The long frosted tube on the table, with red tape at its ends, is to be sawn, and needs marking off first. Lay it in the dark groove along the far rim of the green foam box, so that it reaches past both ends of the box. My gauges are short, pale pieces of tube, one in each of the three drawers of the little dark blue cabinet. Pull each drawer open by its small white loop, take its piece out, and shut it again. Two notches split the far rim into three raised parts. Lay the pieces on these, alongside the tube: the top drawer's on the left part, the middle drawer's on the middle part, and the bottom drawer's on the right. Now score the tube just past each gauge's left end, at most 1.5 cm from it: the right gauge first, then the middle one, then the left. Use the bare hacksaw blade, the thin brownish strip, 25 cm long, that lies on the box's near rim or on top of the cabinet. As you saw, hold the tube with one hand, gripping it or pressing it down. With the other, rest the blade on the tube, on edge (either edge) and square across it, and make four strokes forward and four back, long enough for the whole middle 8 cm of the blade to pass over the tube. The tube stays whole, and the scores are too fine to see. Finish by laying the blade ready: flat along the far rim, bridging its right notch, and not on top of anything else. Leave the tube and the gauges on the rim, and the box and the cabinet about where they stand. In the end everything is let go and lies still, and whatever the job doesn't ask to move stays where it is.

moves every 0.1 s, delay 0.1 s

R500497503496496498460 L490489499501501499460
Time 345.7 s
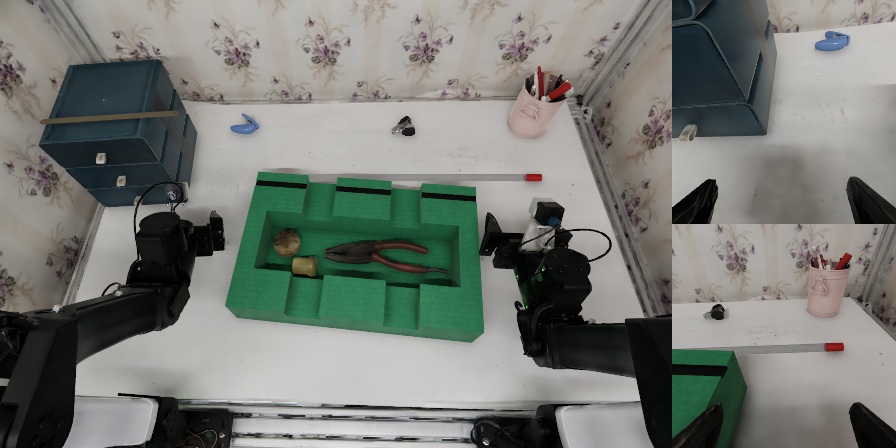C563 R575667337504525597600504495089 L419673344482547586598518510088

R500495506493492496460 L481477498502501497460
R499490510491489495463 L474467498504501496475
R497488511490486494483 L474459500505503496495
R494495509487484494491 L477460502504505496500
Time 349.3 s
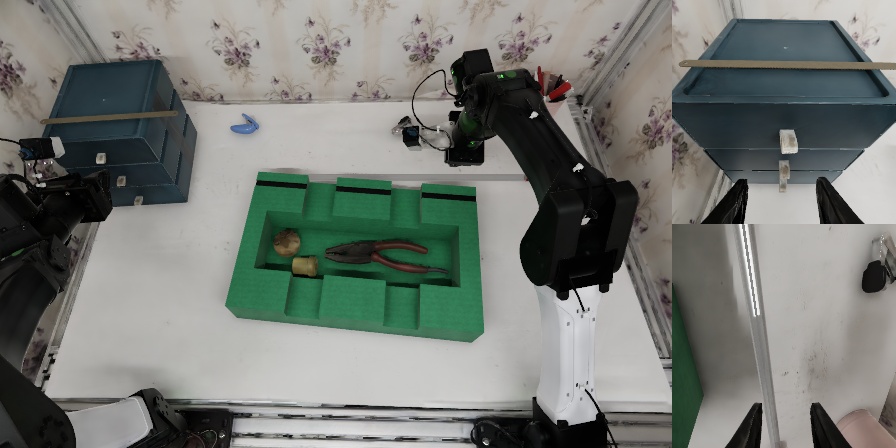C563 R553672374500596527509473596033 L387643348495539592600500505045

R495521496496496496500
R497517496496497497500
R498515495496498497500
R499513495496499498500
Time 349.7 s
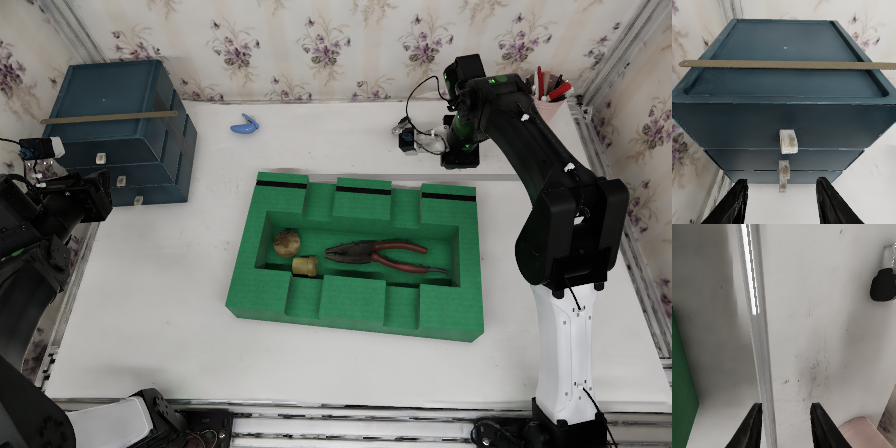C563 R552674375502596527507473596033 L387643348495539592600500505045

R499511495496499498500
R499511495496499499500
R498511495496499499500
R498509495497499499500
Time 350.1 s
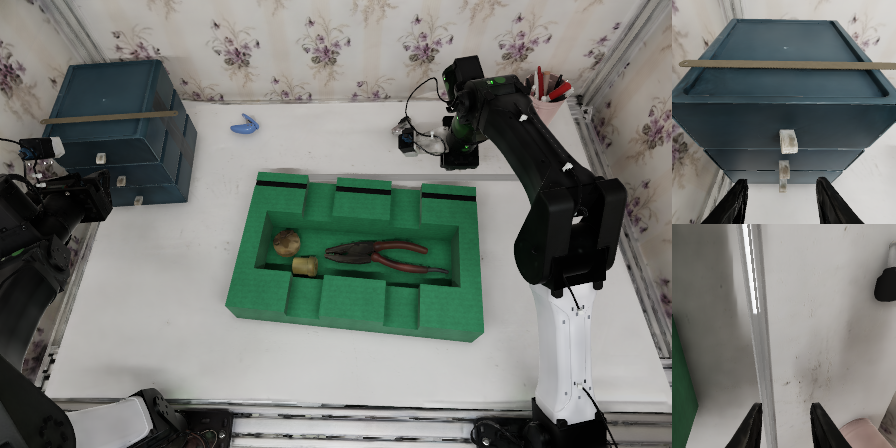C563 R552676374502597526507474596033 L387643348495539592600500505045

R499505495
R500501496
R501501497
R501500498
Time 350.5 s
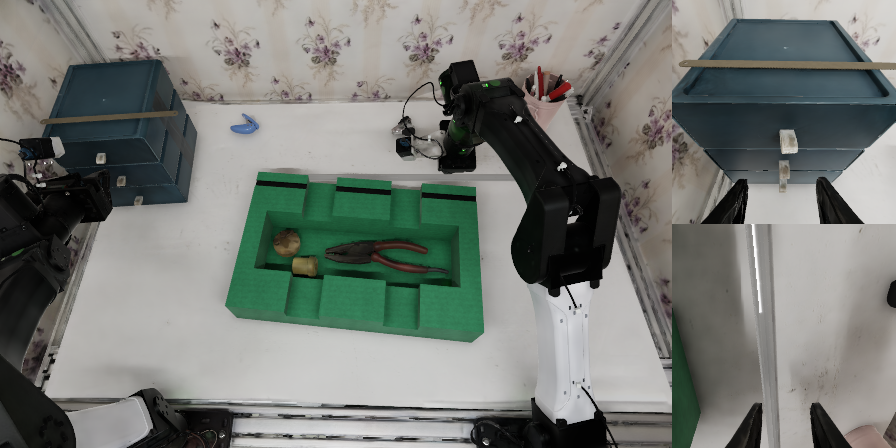C563 R551677374503597524506476597033 L387643348495539592600500505045

R501499498
hold
hold
R501498500
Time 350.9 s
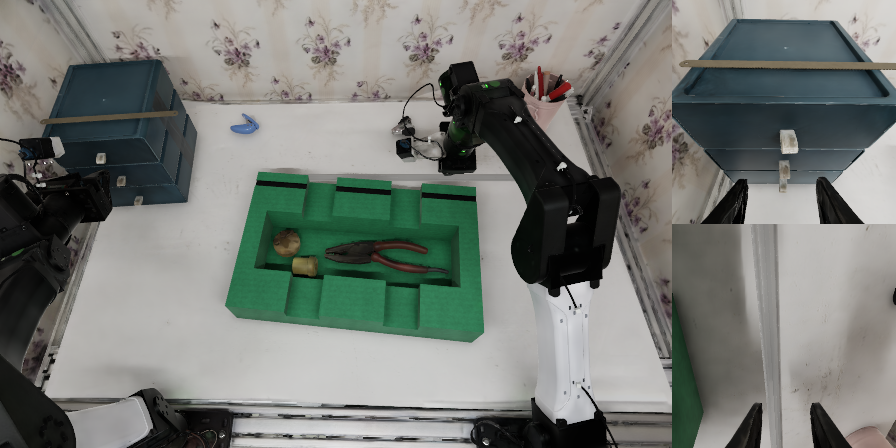C563 R551678373503597523506477597033 L386643348495539592600500505045

R501497501
R500497501
R500496502
R500496502
R500496502
R500497502
R500497502
R500497502
R500497502
R500497502
R500511502498500500500
R500525501494500500500
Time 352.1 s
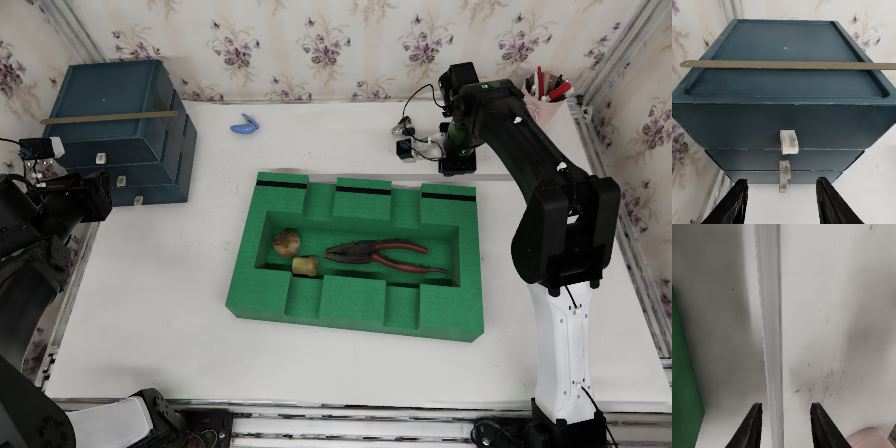C563 R551678373503597523505477597033 L386643349495539592600500505045

R500534500492499500500
R500544497489499500500
R500537493490499500500
R499523494493499501500
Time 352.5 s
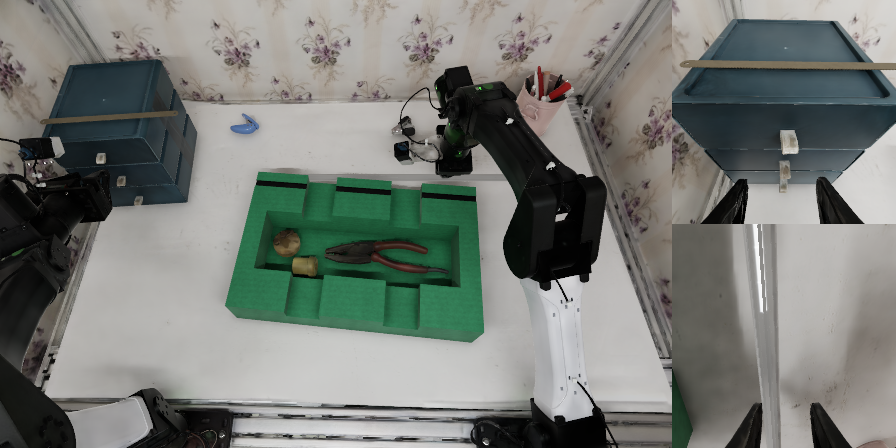C563 R551684375503598520505480598033 L386643349495539592600500505045

R499512495496500501500
R499509496497500502500
R499509496497500502468
R499510496497500502468
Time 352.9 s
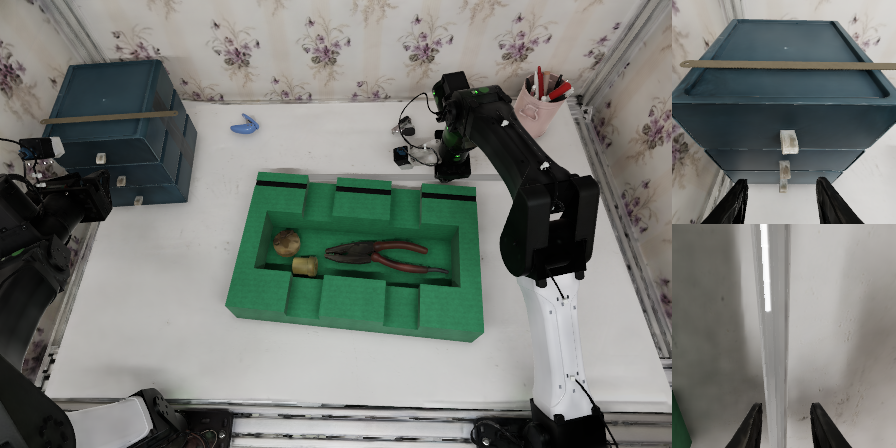C563 R551686374504598517504482598023 L386643349495539592600500505045

R499509497497500501488
R500513494496500500500
R500512495496500500500
R500508496
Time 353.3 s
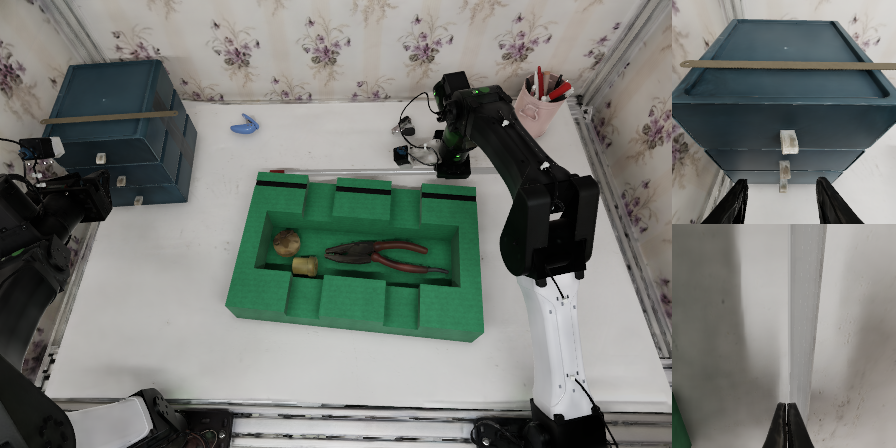C563 R551687374502599517505483598000 L386643349495539592600500505045

R500483498503500500500
R500458499510500500500
R500434501513500500500
R499413505517500500500
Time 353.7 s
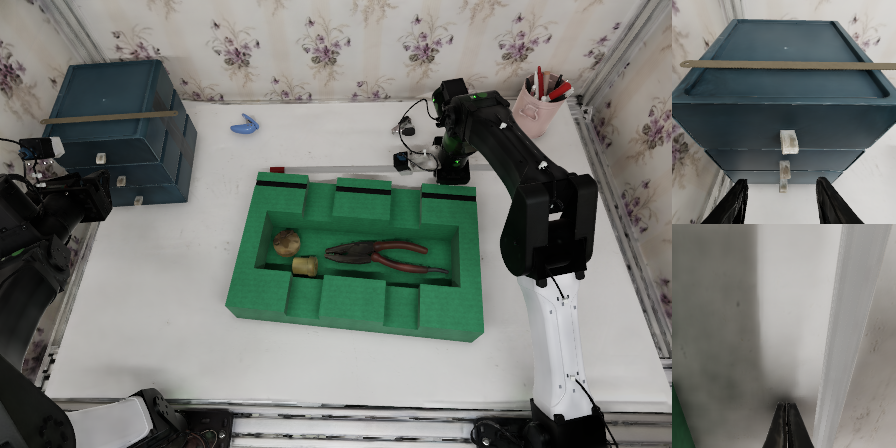C563 R551688371502599514505486599000 L386643349495539592600500505045

R500423509516501500500
R493428499513502500500
R485434488510503499500
R475447477507504499500
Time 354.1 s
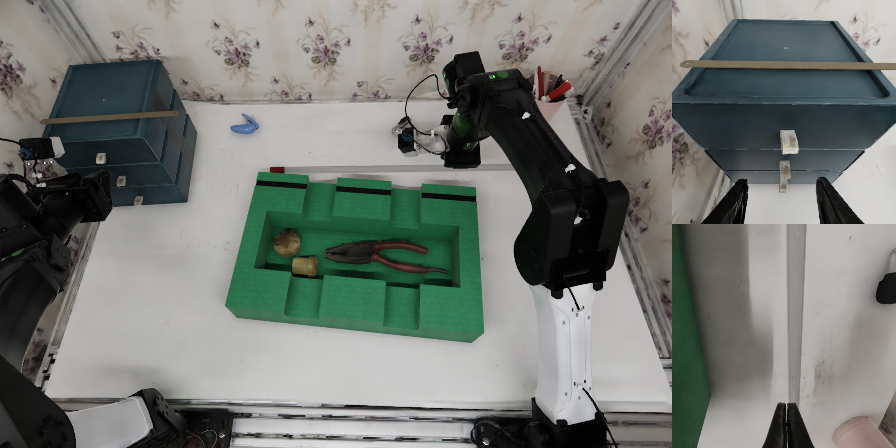C563 R550670371502597523505476597000 L386643349495539592600500505045

R468454472505504499500
R470463471504506500500
R474475471502507499500
R478484472501507499500
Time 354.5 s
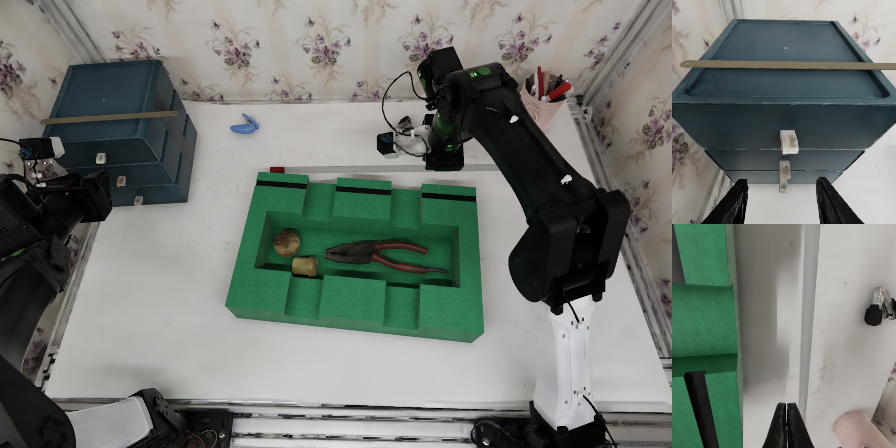C563 R538663362502597523506477597000 L386643349495539592600500505045

R481485476502507499500
R484482481504506500500
R490477490506506500500
R493478494507505501500
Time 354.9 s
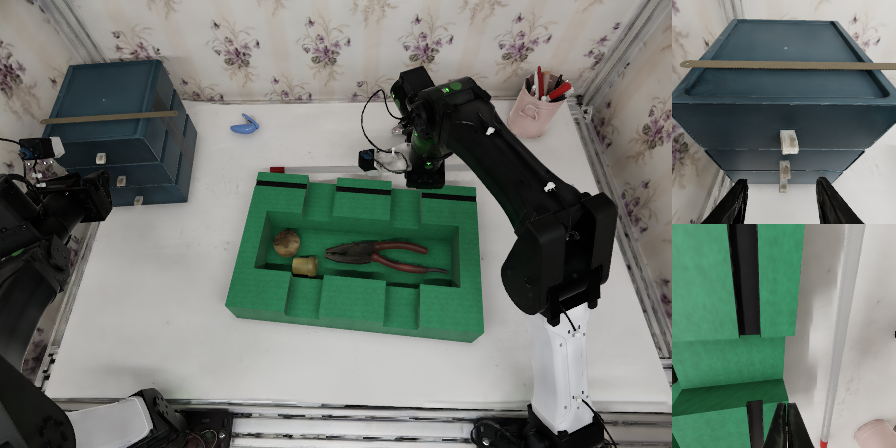C563 R531666355504598518509482598000 L386643349495539592600500505045

R494481497508504501500
R494484496507503501500
R492483498508502501500
R491481501509502501500
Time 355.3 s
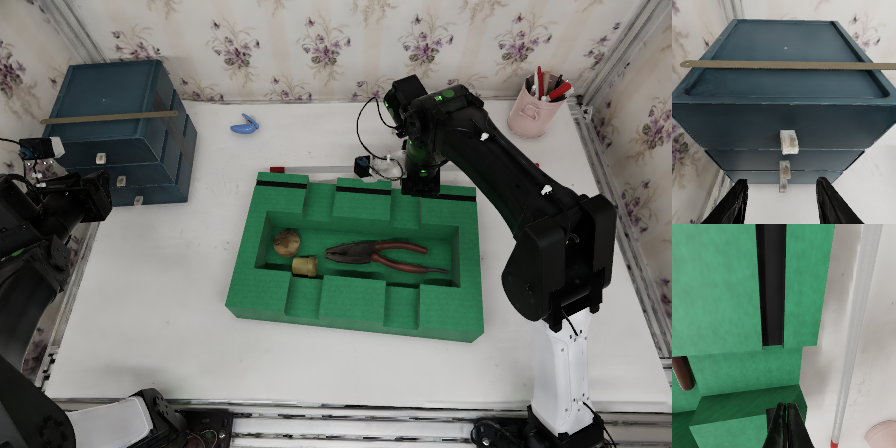C563 R530668352505599516511483598000 L386643349495539592600500505045

R492480501509501501500
R492480501509501502500
R493480501509501502500
R495478503509502502500
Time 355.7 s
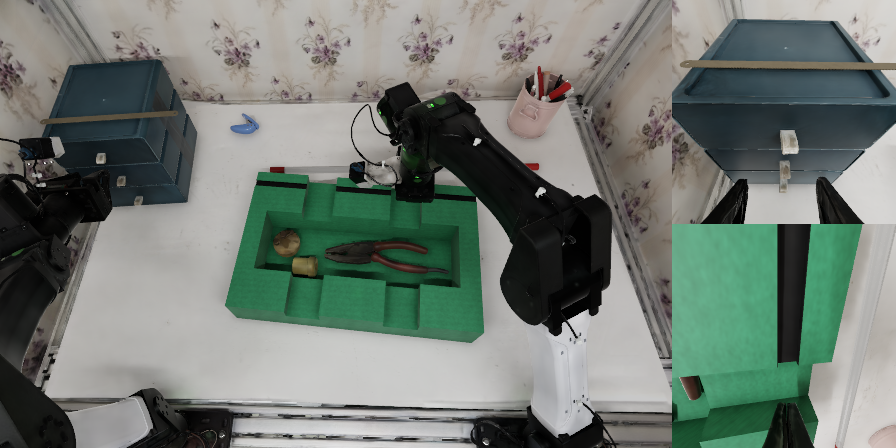C563 R529670351505599516511483598000 L386643349495539592600500505045

R496477505509502501500
R497476506509502501500
R497476506509501501500
R497476506508501501500
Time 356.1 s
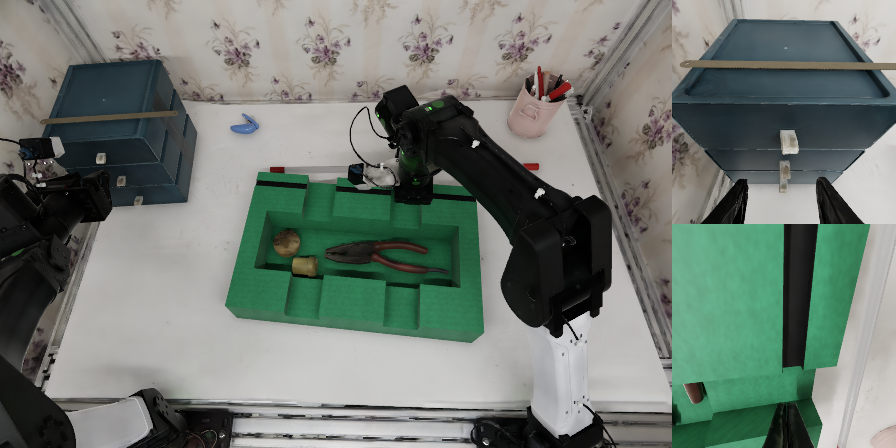C563 R528670350505598517512483598000 L386643349495539592600500505045

R497476506508501501500
R497478505507501502500
R498483505506500502500
R499490504504500501500
